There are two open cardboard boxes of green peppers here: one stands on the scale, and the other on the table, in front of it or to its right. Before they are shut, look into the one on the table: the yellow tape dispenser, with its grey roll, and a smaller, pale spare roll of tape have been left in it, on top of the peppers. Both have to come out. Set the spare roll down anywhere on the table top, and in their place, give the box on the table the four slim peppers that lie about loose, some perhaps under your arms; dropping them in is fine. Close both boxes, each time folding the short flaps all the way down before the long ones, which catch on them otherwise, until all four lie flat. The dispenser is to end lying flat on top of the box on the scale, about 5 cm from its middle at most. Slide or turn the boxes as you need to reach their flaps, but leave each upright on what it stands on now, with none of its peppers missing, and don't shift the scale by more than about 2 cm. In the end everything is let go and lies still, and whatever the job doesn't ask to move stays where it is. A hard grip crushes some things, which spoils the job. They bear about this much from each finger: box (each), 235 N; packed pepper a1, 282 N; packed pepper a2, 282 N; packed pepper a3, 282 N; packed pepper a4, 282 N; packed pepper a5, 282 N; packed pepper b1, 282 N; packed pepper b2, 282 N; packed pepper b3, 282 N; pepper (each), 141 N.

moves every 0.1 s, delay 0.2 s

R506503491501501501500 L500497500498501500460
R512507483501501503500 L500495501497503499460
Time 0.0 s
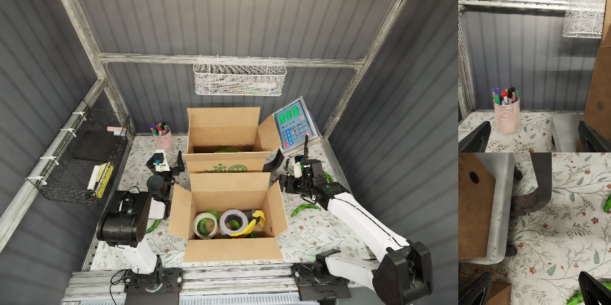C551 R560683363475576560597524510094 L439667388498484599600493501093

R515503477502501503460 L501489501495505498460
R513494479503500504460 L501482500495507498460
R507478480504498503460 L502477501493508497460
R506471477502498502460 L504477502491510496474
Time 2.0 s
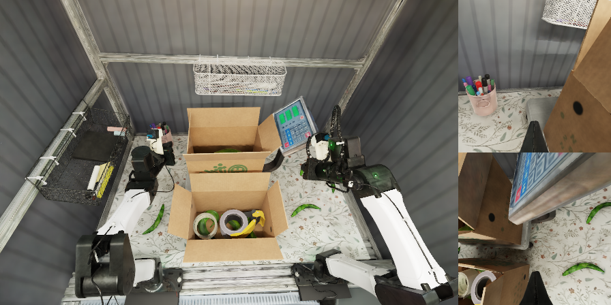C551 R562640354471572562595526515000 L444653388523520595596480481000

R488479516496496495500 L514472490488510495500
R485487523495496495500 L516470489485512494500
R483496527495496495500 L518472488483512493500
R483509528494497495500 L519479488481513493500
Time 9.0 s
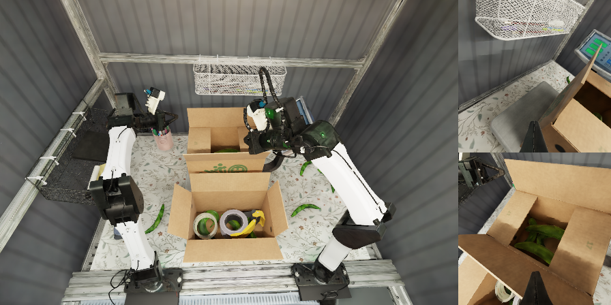C551 R511619360444563553580523556000 L449636409579529554562463430000

R487496470514489503500 L538499515514521496500
R486505478514490502500 L547498505513522496500
R484506486514491503500 L549497499512522496500
R482510498515491504500 L542497493509518497500
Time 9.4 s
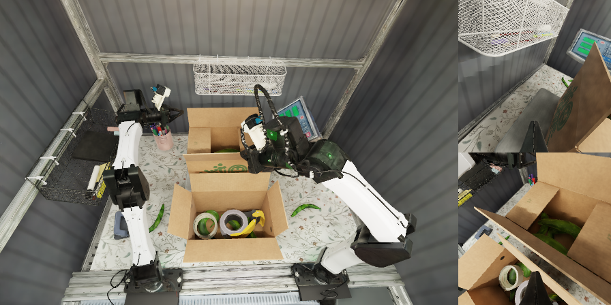C551 R508621346438560551572517567000 L455638418588519543547472416000

R482512507515491504500 L534498489507515498500
R482512514514492505500 L522498483502510499500
R481509518514492506500 L514497479499507500500
R485497520513493507500 L510493475496503502500
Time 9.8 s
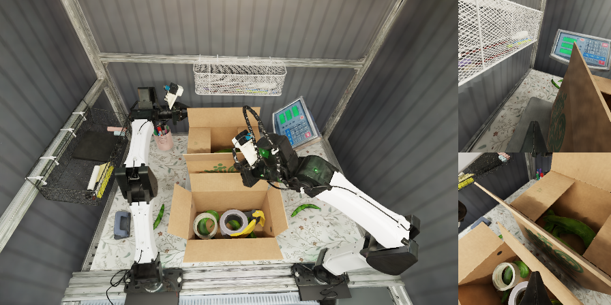C551 R503632344436559550567510574000 L467636417595513530532482407000

R488489522511494507500 L510486470495501504500
R490479528509495507500 L511480462496499507500
R491480532507496505500 L512475457497498510500
R492480537506497505500 L511483453496498514500
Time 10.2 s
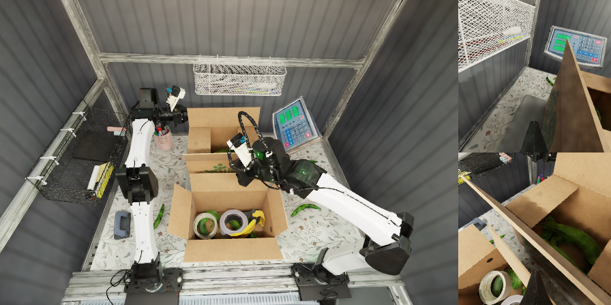C551 R500637349434554551564505577000 L468637413595516527530478407000

R493480538506497505500 L511496451494499515500
R493488537505497504500 L510514454491501517500
R493494536505497504500 L508527457489502517500
R493504532504496503500 L507531464490502516500
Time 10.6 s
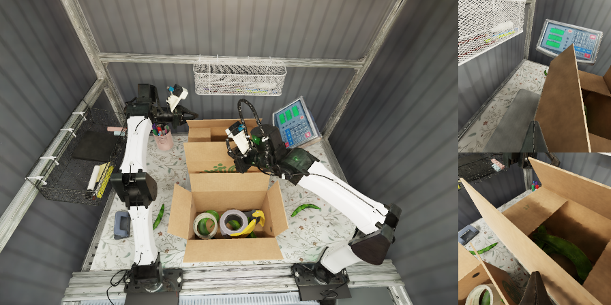C551 R499635361434553553564504576000 L470631402592527528534481408000

R493510529503496502500 L506533469490503515500
R493510522503496502500 L505524475493502512500
R494508517504496503500 L504516479496502510500
R495503510504496503500 L503512482496502507500
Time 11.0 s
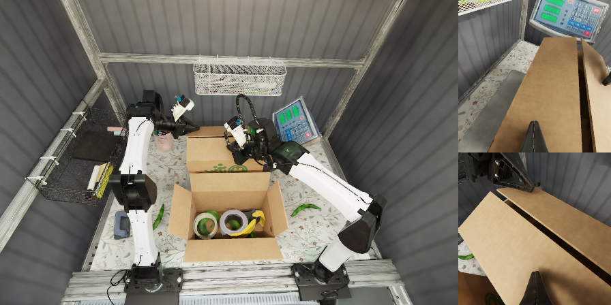C551 R498641372435554553565504576000 L472640394588542523535478409000

R496503507504496503500 L504508484497502506500
R496505506503497502500 L504508486497502504500
R497508505502497502500 L504510486496501504500
R497509504502497502500 L504512487495501503500
